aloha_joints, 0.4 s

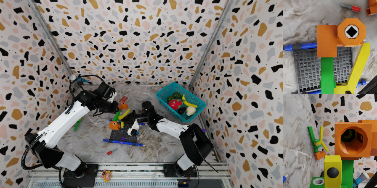R joints 37 91 49 21 -54 -96, 240 52 209, -6 98 -21, 18 22 96, 10. L joints -33 89 94 -69 4 -25, 292 101 255, 33 -30 -90, -20 -95 24, 39. Camera -114 -55 889, 64 -1 -76, 0 -100 1
[-0.576, 1.553, 1.639, -1.213, 0.070, -0.438, 0.37, 0.654, 1.593, 0.859, 0.362, -0.941, -1.675, 0.10]

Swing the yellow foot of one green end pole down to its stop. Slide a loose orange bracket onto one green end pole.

[-0.577, 1.570, 1.558, -1.117, 0.080, -0.444, 0.36, 0.654, 1.593, 0.859, 0.362, -0.941, -1.675, 0.00]
